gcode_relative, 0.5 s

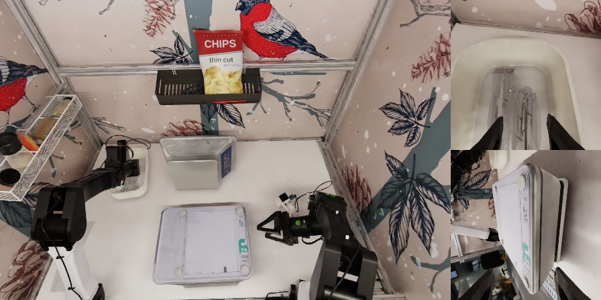R 192 -213 160, 10 88 -47, -2 -47 -88, 62. L 531 309 84, 72 10 -69, 13 -99 -1, 45. Camera -125 -85 900, 67 -1 -74, -3 -100 -1

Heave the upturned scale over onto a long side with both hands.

T1 G91 G1 X-17.3 Y5.0 Z-20.2 A4.0 B7.8 C-3.5 S62.8
T2 G91 G1 X-12.1 Y-2.4 Z52.5 A-0.3 B0.3 C-0.3 S45.5
